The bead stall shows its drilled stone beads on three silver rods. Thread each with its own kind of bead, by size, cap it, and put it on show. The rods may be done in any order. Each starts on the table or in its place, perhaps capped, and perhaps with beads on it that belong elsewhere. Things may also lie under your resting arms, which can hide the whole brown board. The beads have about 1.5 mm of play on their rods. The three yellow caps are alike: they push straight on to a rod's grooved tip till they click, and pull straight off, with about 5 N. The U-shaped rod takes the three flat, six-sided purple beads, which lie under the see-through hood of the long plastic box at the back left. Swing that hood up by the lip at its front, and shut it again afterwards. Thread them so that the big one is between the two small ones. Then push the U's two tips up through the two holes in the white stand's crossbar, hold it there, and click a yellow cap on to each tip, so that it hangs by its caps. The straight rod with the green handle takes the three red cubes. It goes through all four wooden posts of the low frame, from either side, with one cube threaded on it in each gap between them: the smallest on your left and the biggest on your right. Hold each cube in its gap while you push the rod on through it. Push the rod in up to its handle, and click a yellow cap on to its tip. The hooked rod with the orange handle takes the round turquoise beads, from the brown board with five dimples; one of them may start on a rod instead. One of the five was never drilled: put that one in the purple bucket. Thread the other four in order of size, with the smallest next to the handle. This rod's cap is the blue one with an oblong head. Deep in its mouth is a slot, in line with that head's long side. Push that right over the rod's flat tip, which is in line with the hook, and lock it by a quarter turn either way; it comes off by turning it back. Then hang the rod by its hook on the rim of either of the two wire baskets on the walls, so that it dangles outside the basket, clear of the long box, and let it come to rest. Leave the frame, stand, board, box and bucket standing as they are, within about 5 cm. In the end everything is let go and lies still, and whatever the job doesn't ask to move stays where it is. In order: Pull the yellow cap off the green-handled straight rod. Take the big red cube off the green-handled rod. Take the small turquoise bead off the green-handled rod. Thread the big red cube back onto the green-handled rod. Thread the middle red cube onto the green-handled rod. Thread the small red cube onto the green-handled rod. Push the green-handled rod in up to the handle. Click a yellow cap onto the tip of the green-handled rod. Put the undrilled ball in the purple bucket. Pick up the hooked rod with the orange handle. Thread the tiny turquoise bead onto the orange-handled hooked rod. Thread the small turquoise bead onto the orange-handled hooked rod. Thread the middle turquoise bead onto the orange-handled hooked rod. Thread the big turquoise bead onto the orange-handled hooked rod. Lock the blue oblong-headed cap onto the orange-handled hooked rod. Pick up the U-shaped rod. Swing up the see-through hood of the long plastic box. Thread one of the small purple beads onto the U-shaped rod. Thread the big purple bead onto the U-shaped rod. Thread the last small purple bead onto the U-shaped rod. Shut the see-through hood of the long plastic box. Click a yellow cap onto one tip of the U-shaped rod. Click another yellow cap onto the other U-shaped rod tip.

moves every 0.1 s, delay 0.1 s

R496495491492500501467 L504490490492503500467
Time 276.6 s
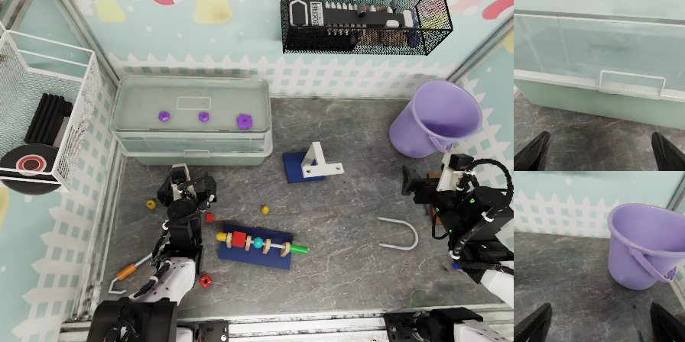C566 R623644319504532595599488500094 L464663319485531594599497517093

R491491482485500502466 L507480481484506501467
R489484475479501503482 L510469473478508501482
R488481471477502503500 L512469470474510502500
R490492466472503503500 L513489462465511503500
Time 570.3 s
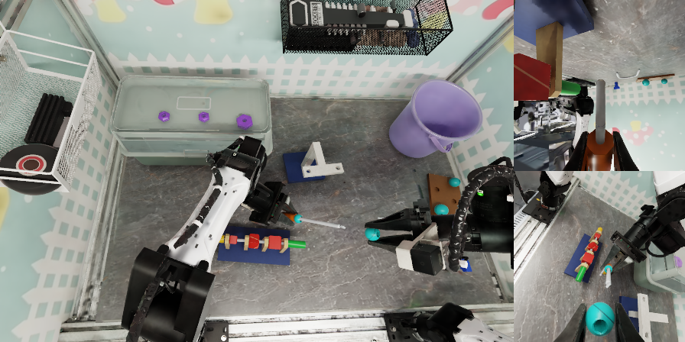C566 R559614270418556508478455586025 L534653284576558472540492591018

R493492500507496506490
R493495498505497505490
R493496499504497504490
R492497498504497504490
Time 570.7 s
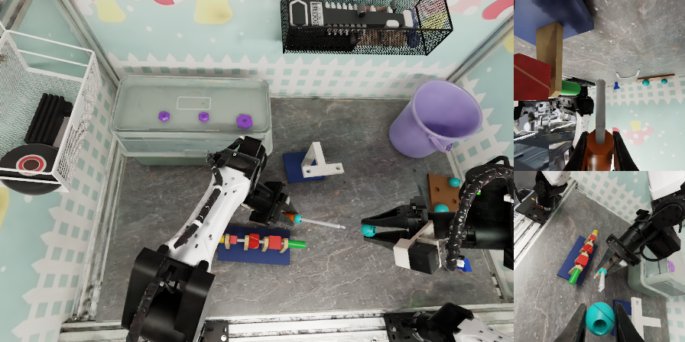C566 R558615271416554509478451584025 L534653284576558472540492591018

R494496499503498504490
R496496499502498503490
R497494499502499503490
R498493498502499503490
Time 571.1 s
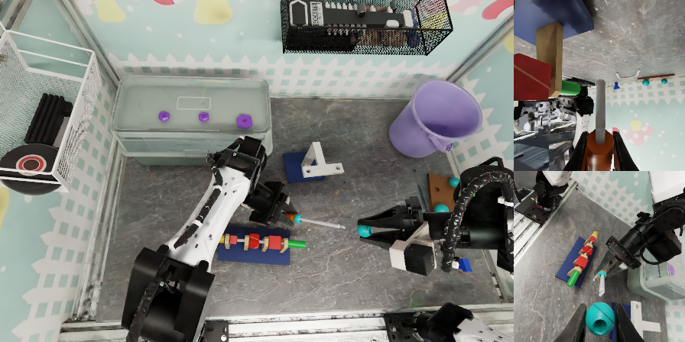C566 R556615271416553509477450583025 L534653284576558472540492591018

R498493498502499503490
R498494498502499503490
R498494497502499503490
R499495497
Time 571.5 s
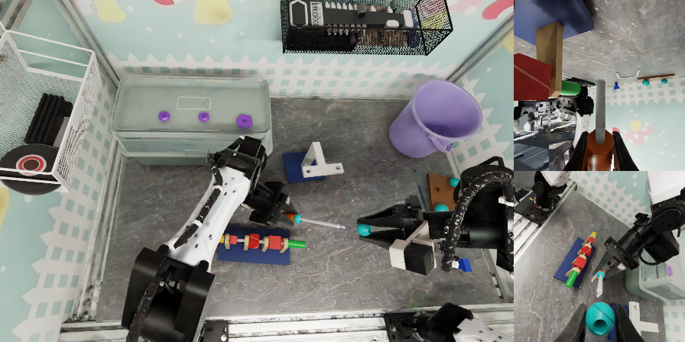C566 R556615272415552509477449583025 L534653284576558472540492591018

R500496497
R500497497
R500499498
hold
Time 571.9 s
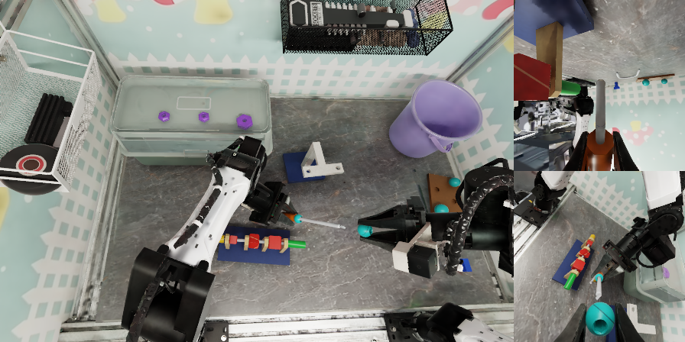C566 R556614271414550509478447582025 L534653284576558472540492591018

hold
hold
R497505502
R495507503499500499490
R493509504
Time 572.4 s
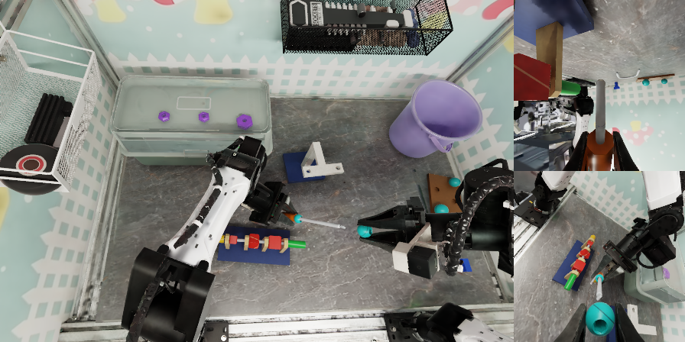C566 R556614271414550509478447582025 L534653284576558472540492591018

R493509506500501498490
R494510507
R495510508500502498490
R496510509500502498490
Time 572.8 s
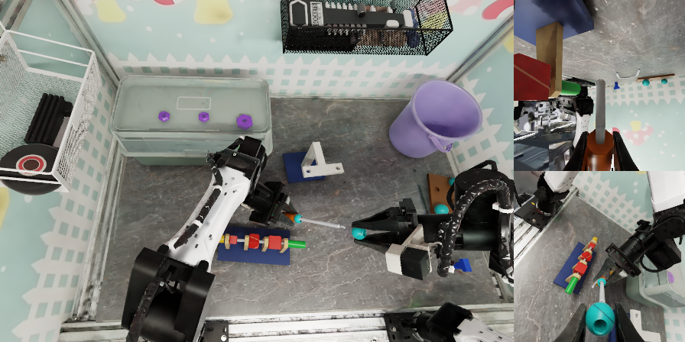C566 R553616270414550507476448582025 L534653284576558472540492591018

R495511510501502498490
R496510509501502497490
R498508508501503497490
R500505507501503498490
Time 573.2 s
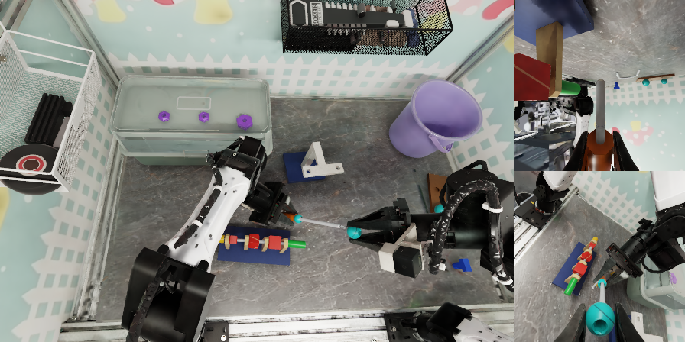C566 R552617271414550507476448582025 L534653284576558472540492591018

R500505507501503498490
R501505506500502498490
R501504506500502498490
R501503505
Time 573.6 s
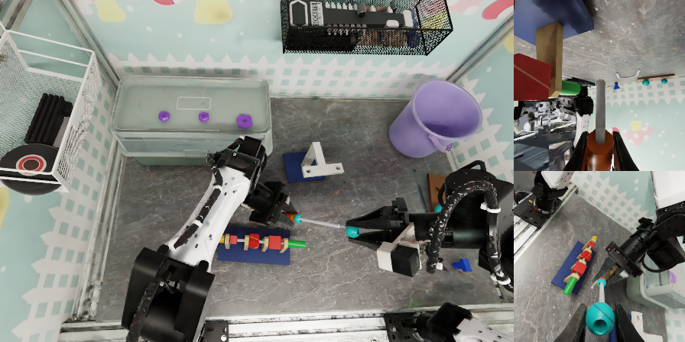C566 R552618272414550508477448582025 L534653284576558472540492591018

R501502505
R501501503
hold
hold
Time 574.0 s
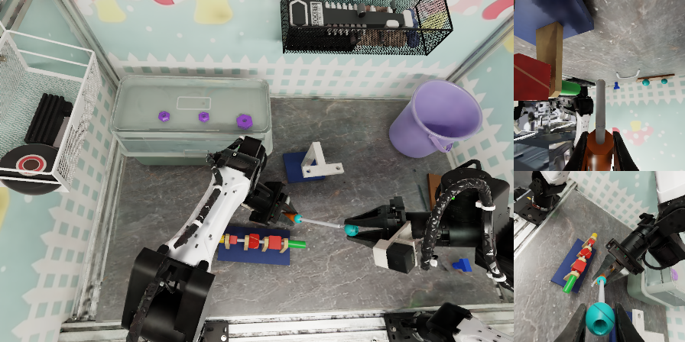C566 R552619273415552508477448582025 L534653284576558472540492591018

R500498500
hold
R500498500
R500498500
R499498499
R499498499
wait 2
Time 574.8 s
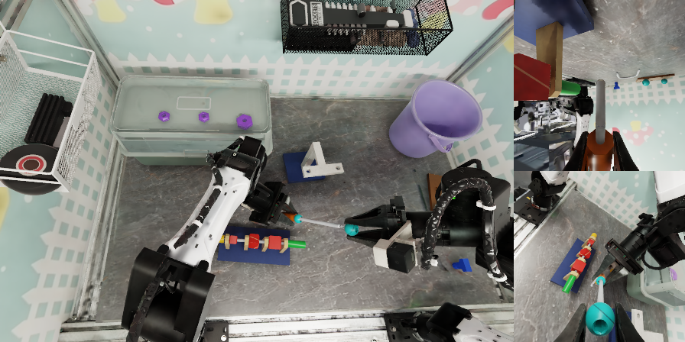C566 R552619273415552509477448582025 L534653284576558472540492591018

hold
R498503501
R497505502
R496506503
R495507503
R494508504
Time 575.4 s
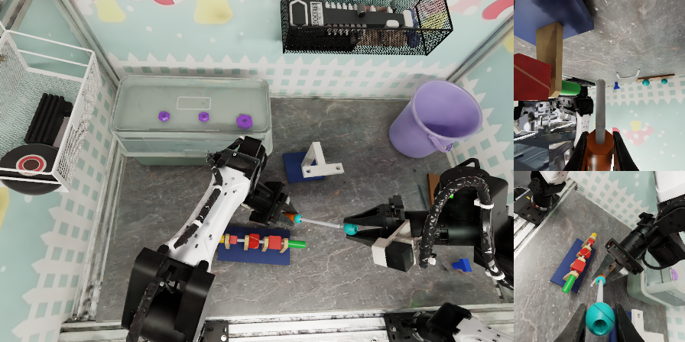C566 R551619273415552508477448582025 L534653284576558472540492591018

R495509503
R495509502
R495509502
R496508502
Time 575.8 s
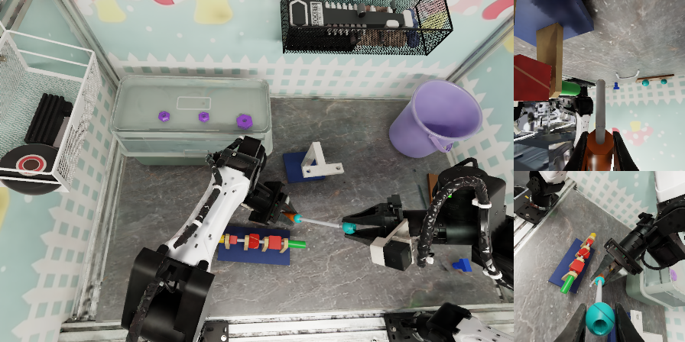C566 R551619274415552509477448582025 L534653284576558472540492591018

R496508502
R496508502
R496508502
R497506502
R499501501
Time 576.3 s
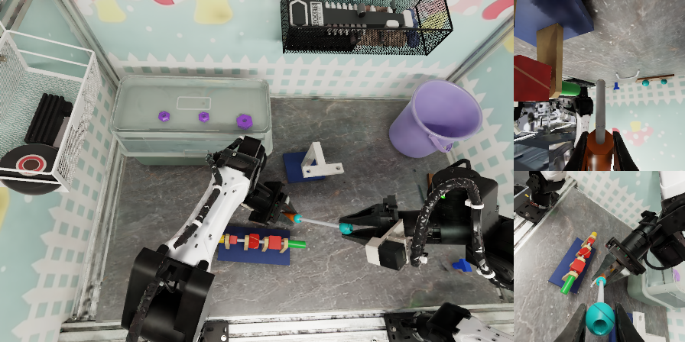C566 R550621274415552508476448582025 L534653284576558472540492591018

R501498500
R501498500
R501498500
R501498500
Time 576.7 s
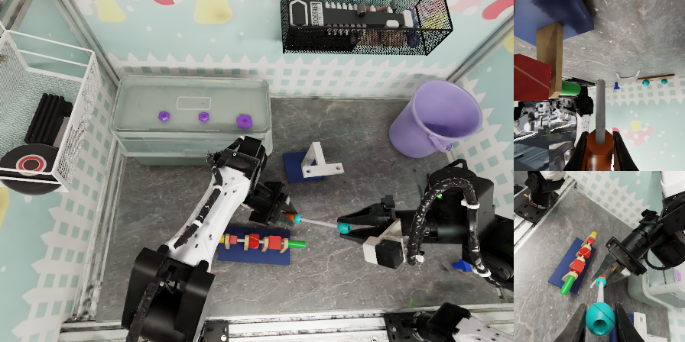C566 R550622274415552508477448582025 L534653284576558472540492591018

R501498500
R501498500
R501498500
hold
hold
R500498499
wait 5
R495506503
R490513506
R486520509
R482525511
R480527513
R480527513
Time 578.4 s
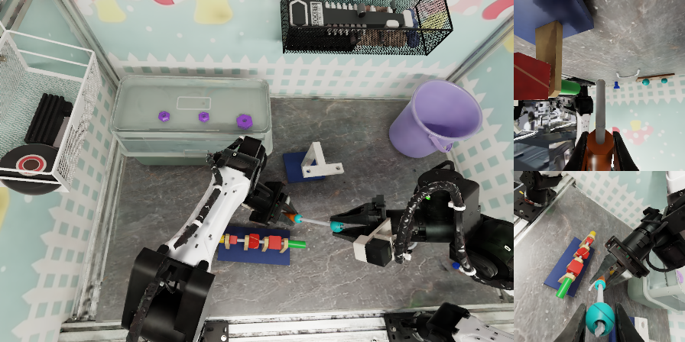C566 R546626276415551509477447582025 L534653284577558472540492591018

R486519510
R491512506
R496507503500501500517
R497506502500501500517
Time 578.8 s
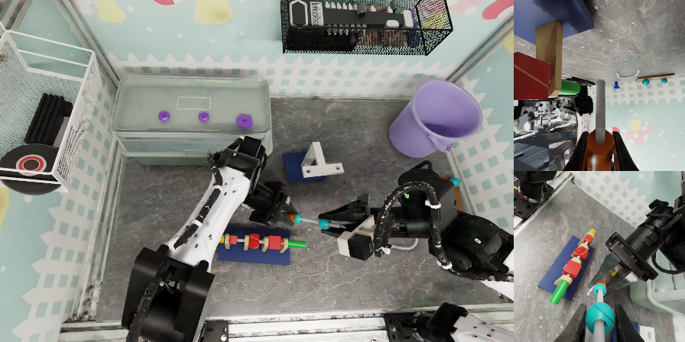C566 R543630278415552508477448582025 L534653284577557472540492591018

R497505502501501500515
R498507501
R499508499
R500507500
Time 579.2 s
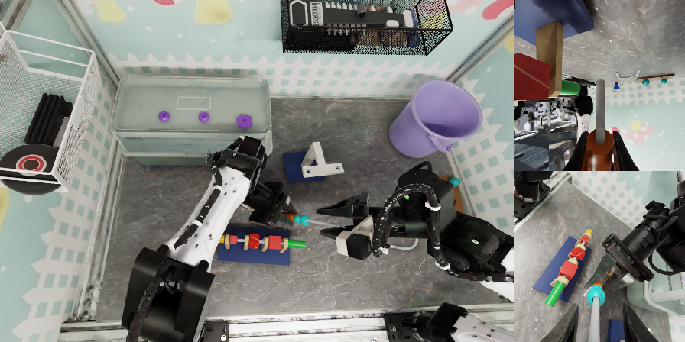C566 R542630279414550510478446581040 L534653284577558472540492591018

R513498499
R526489498
R526488496
R532477492
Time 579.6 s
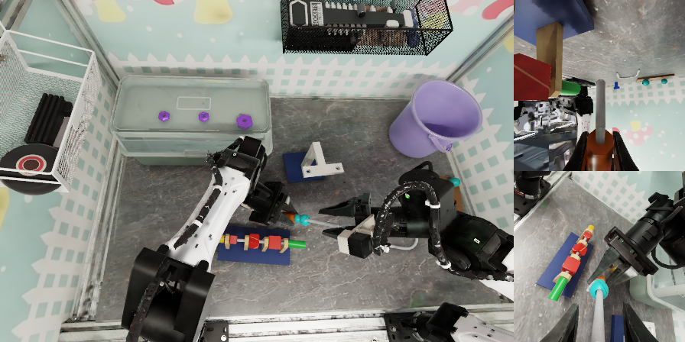C566 R546631279416552511479448583040 L534653284576558472540492591018

R534470487501496501500
R531472489496502500500
R524479489492507499500
R515489488487512497500
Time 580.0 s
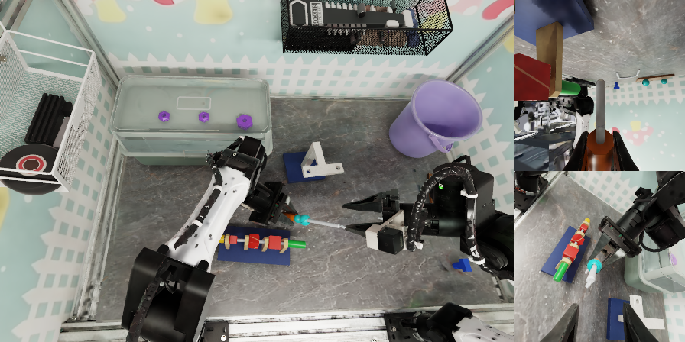C566 R556625280416553515482448584040 L534653284576558472540492591018

R513495492484517496500
R515496498483521495500
R517496500484523496500
R521497504484525496500
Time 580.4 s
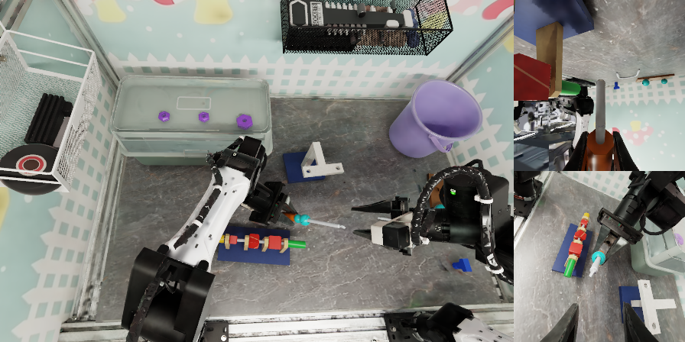C566 R559625278420558518491459591040 L534653284576558472540492591018

R524499505485526497500
R525499506485526497509
R526499507486527497509
R529500508486527498506
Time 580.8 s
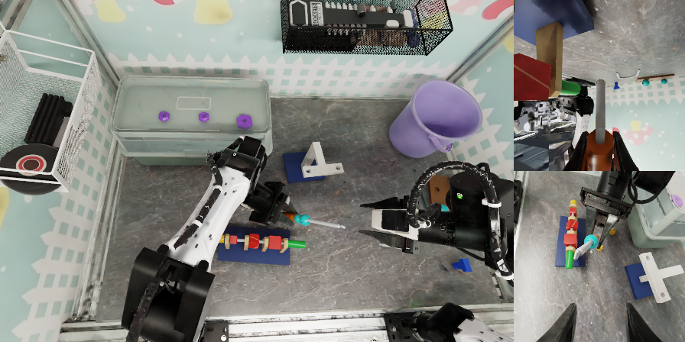C566 R564627280429565527514475596047 L534653284576558472540492591018

R531501510487528498500
R533502510488528498500
R533503510488527498500
R534503510489527499500
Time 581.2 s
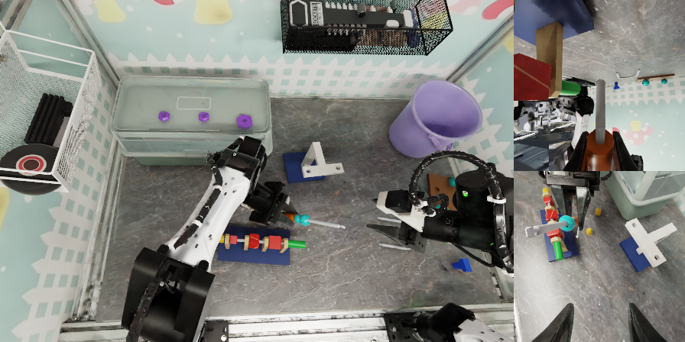C566 R573630283440572535539487591050 L534653284576558472540492591018

R535504511490528499500
R536505511490528499500
R536507511490528499500
R538509511490528500500
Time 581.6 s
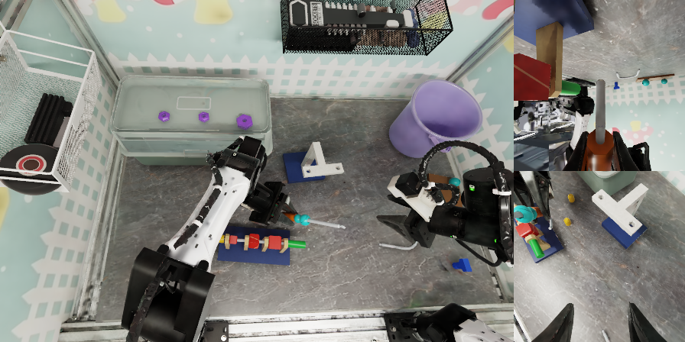C566 R582632287452577542562496578050 L534653284576558472540492591018

R538511511490528499500
R539514512490528499500
R539518512490527499500
R540519512491528499500
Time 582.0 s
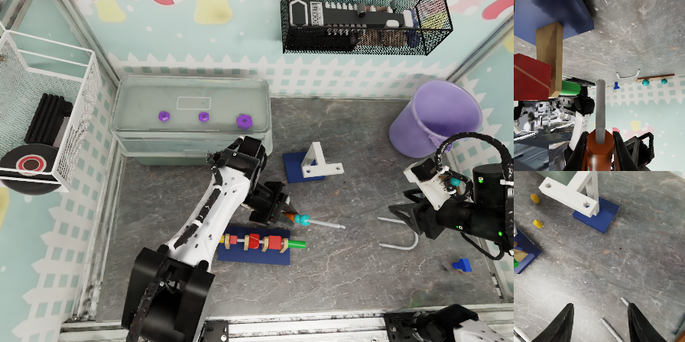C566 R593635292464580548581501558050 L534653284576558472540492591018

R540519512492528499500
R540517513493528499500
R541516515494528500500
R541516516496528500500
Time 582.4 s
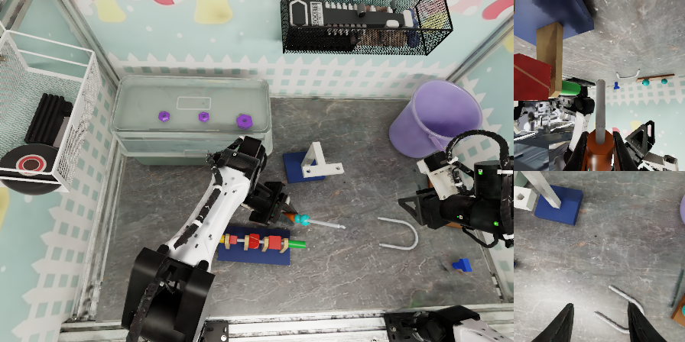C566 R605641296478585548594505533050 L534653284576558472540492591018

R541517516496528499500
R541517516497528499500
R541516517498529499500
R542516516499529499500
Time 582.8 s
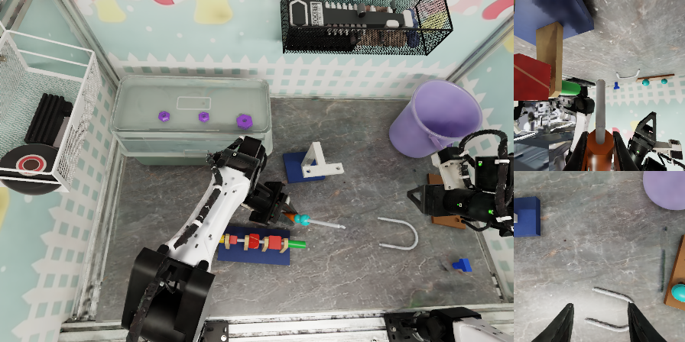C566 R616647301492588548600506506050 L534653284576558472540492591018

R542515516499529498500
R542515516500530498500
R543515516500530498500
R543514516501530497500
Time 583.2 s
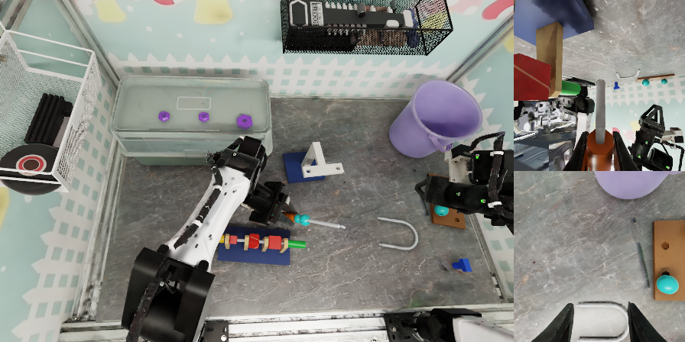C566 R628653305506589545597505477050 L534653284576558472540492591018

R543513516502530497500
R542511516503530496500
R541509517504530496500
R541507517505530495500
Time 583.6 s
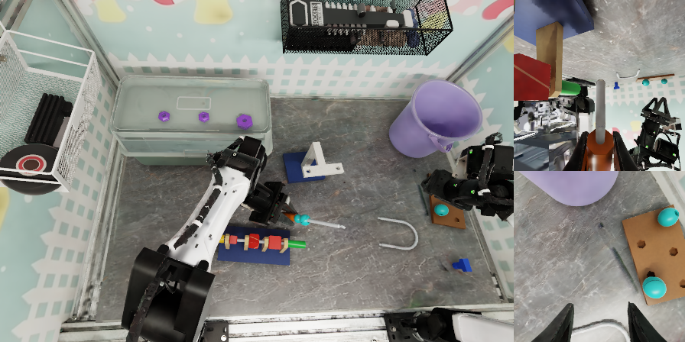C566 R638660309519590540587503451050 L534653284576558472540492591018

R541504518506531495500
R541503517507531494500
R540503516508531494500
R539503514508531493500
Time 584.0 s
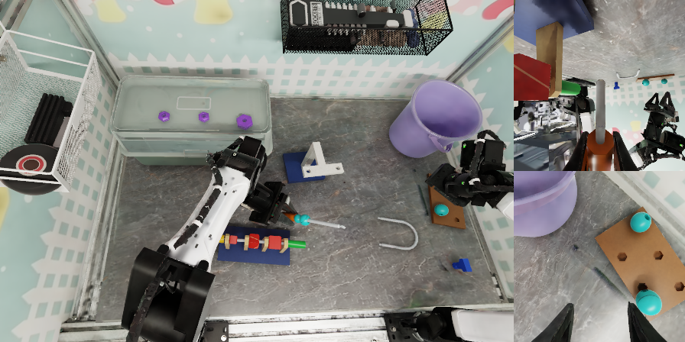C566 R647665313532588535570503429050 L534653284576558472540492591018

R537503512508531492500
R536502511508531492500
R535502509508531491500
R533502508508531491500
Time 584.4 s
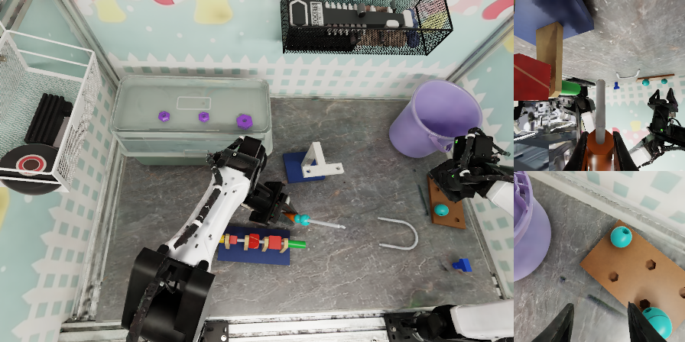C566 R654669317543585530551504414050 L534653284576558472540492591018

R531501506508531490500
R527500504509530490500
R523499501509530489500
R521500499507524490500
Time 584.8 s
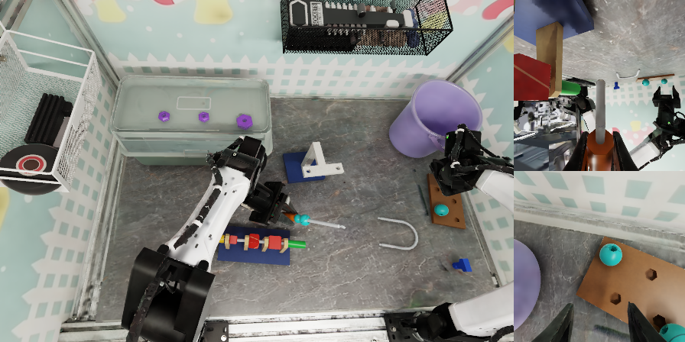C566 R661673320557580522522510403050 L534653284576558472540492591018

R520500497504518492500
R517500496501512493500
R516499497501509494500
R515499498500508494500
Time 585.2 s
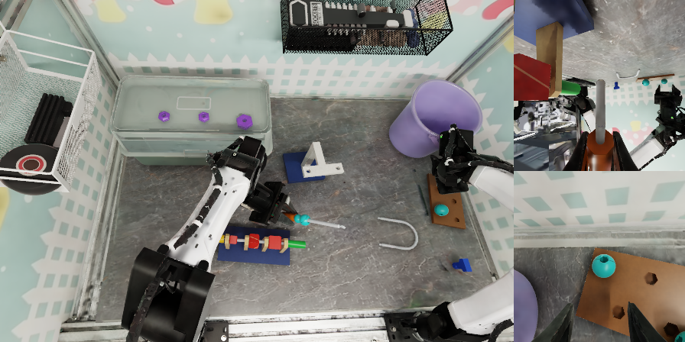C566 R664674320563576517508515401050 L534653284576558472540492591018

R516500498500507494500
R516500498499507495500
R514498497499505495500
R513496497498504495500
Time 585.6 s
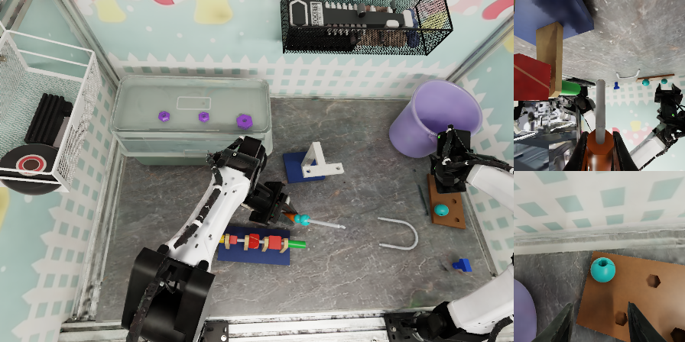C566 R666676321565575515502518402050 L534653284576558472540492591018

R511495497498503495500
R510496496497503496500
R510496496497503496500
R509497496497502497500
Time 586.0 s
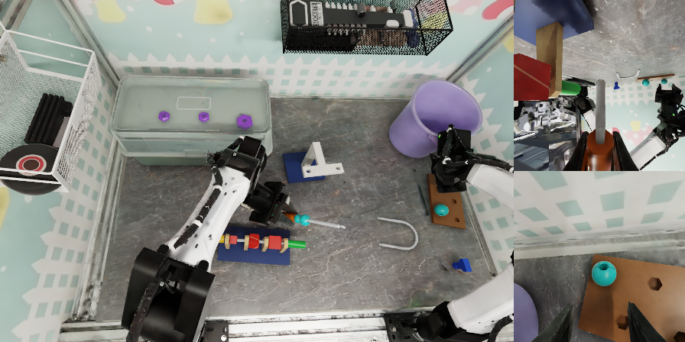C566 R667676321566574515501518402050 L534653284576558472540492591018

R506499495497501498500
R503500496
R500501498
hold
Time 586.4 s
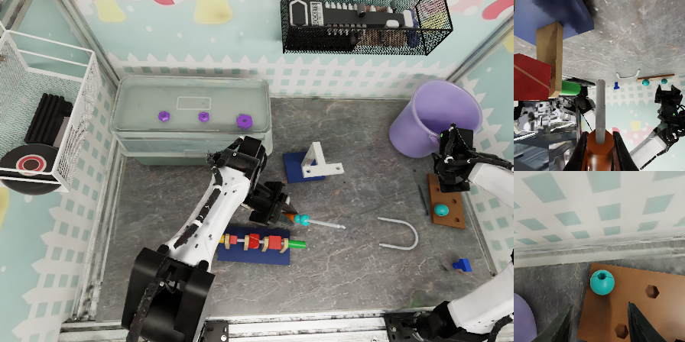C566 R669675320568572512499517402050 L534653284576558472540492591018

hold
hold
hold
hold
R506506502
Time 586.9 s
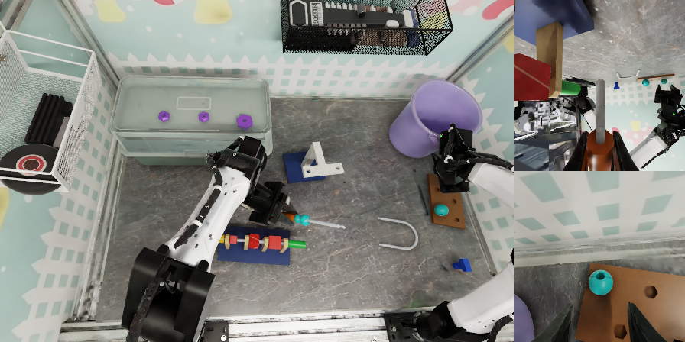C566 R669675320568572512500516401050 L534653284576558472540492591018

R511511502
R514514502
R513514502
R508513500
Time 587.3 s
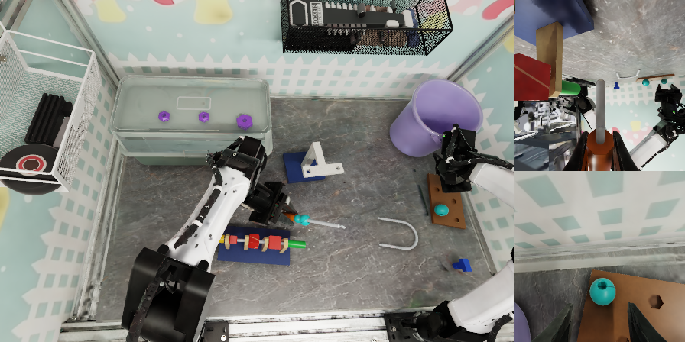C566 R672676321569571512500517402050 L534653284576558472540492591018

R505514499
R504516497
R504518496498499502500
R505519495497500502500
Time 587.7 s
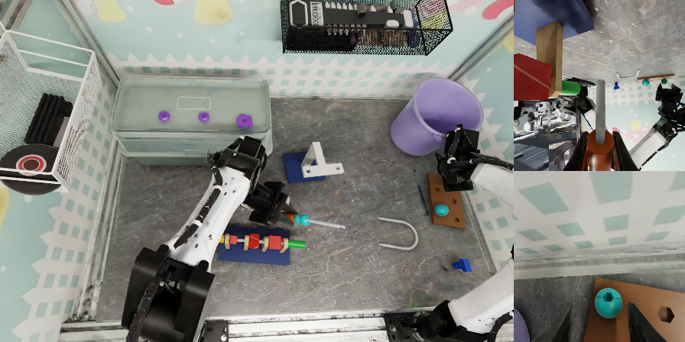C566 R675677323570570514500519402050 L534653284576558472540492591018

R504521494497500503500
R503522493496499503500
R501521491495499504500
R499521491495499504500
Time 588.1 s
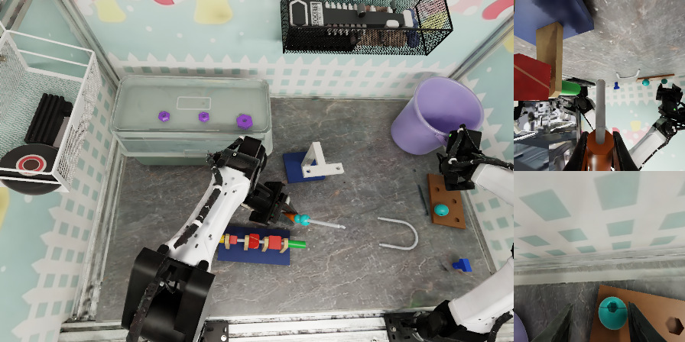C566 R677677324571569515500521402050 L534653284576558472540492591018

R497521491495500504500
R496521491495500504500
R496521491495500504500
R496521491495500504500
R496520491495500504500
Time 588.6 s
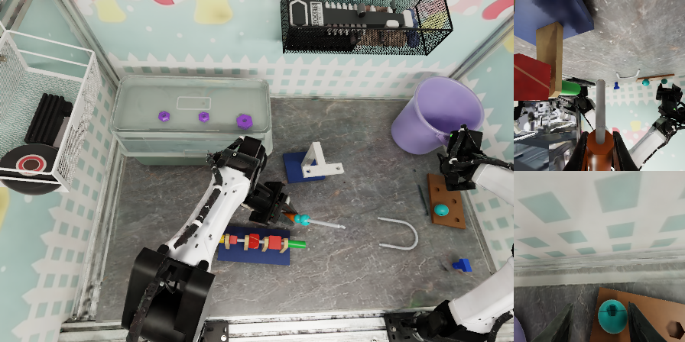C566 R678677324571569515501521402050 L534653284576558472540492591018

R496520491496500504500
R495519491495500504500
R495518489494499504500
R495516487493500503500
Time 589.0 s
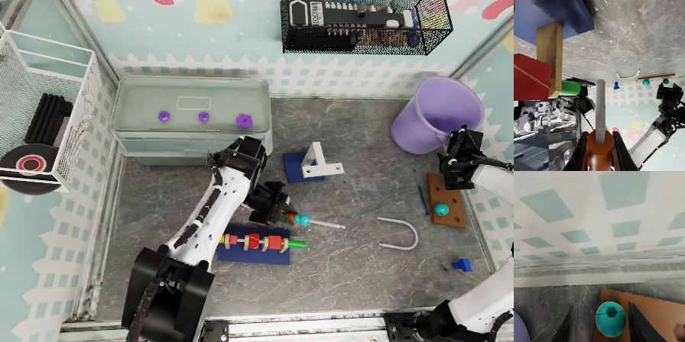C566 R678678326570569518501524403050 L534653284576558472540492591018

R496514484491500502500
R497513483490501502500
R497512483490501501500
R497512483491501501500
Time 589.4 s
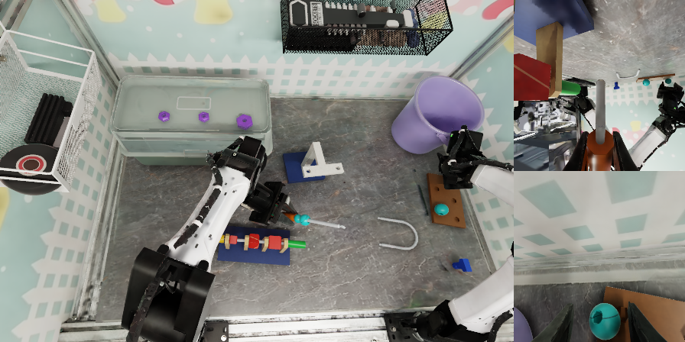C566 R678679326569570519501526403050 L534653284576558472540492591018

R497512483491501501500
R498510485492501501500
R498510485492500501500
R498510486492500501500
R496518473487501502500
R494526460482501503500
R494525461482501503500
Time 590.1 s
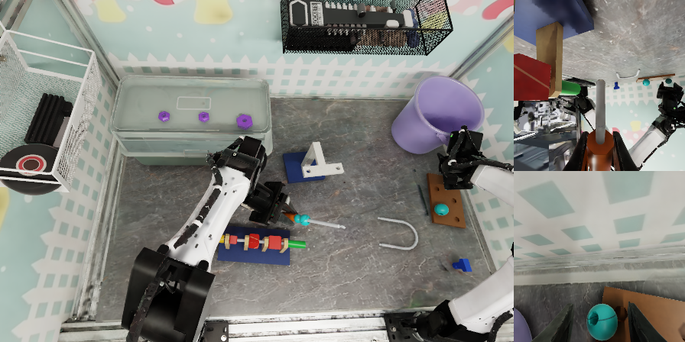C566 R677680324569570517501522403050 L534653284576558472540492591018

R495514473490500502500
R494514481497500509500
R492513493503500512500
R500500500500500500500
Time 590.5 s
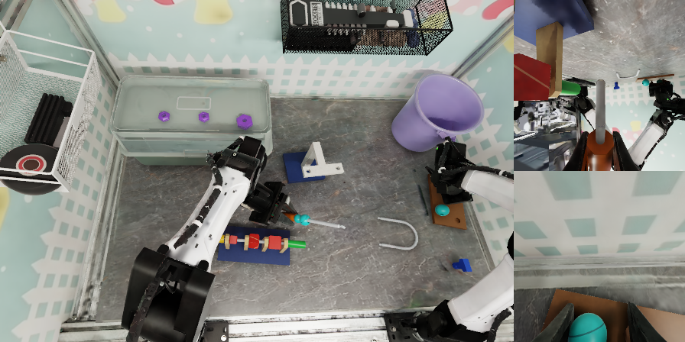C566 R679683312580560499499500400050 L534653284576558472540492591018

R500500500500500500500
R499500502502499505500
R498500507503498507500
R496500512506498510500
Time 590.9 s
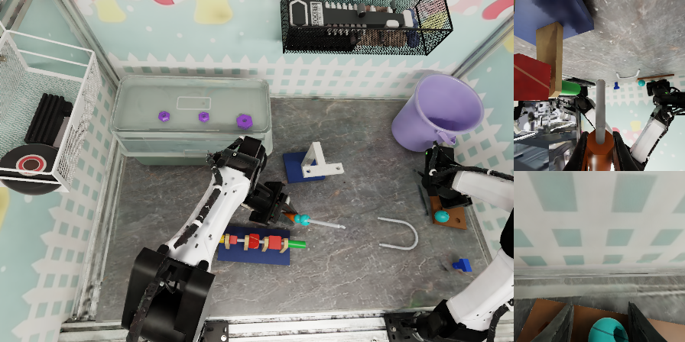C566 R681682308587548492496492400050 L534653284576558472540492591018

R495500516508497512500
R494499518510497513500
R493499520511497514500
R493498521511497514500
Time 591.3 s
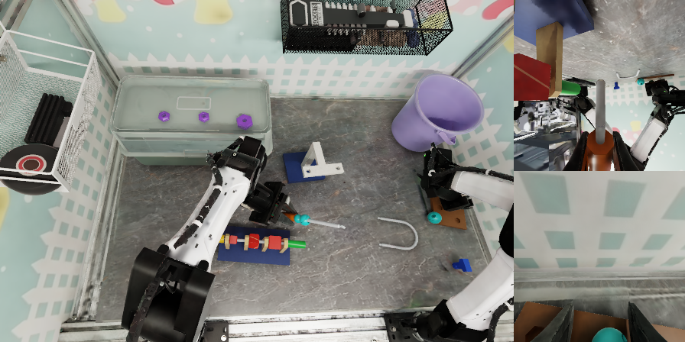C566 R681682306588546490494488401050 L534653284576558472540492591018

R493498522511496514500
R493497523512496514500
R494497524513496514500
R493496524513496514500
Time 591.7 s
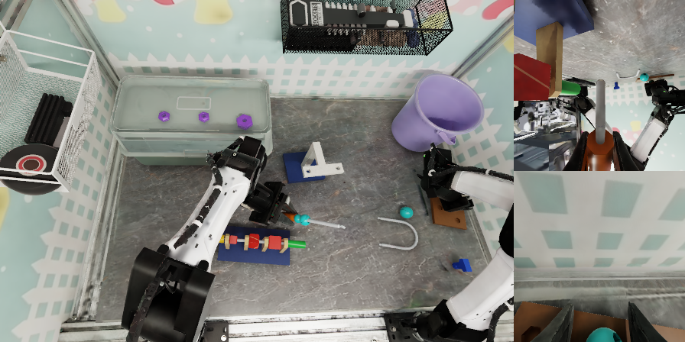C566 R681682306588546489494487401050 L534653284576558472540492591018

R493495524513496514500
R494495524513496514500
R494495525513496514500
R494495525513496514500
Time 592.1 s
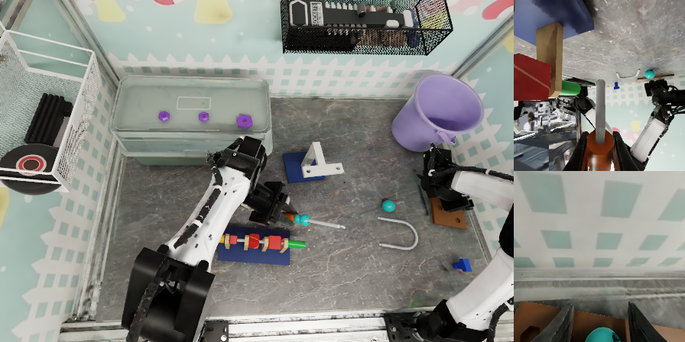C566 R681682306588546488494486401050 L534653284576558472540492591018

R494495525514496514500
R494495526514496514500
R494495526514496514500
R494495526514496514500
